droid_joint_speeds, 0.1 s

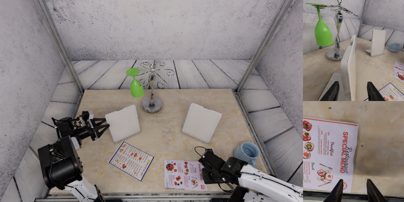R joints 46 56 27 -52 9 42, 127 -210 48, 23 1 -97, 6 -100 0, 38. L joints 28 97 41 24 87 22, 351 304 179, 52 -86 -4, -84 -51 16, 42. Camera -131 73 903, 66 -1 -75, -1 -100 0

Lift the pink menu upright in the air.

[0.05, 0.10, 0.03, -0.02, 0.01, 0.10, 0.60, 0.12, -0.59, -0.14, -0.20, -0.03, -0.23, 0.51]
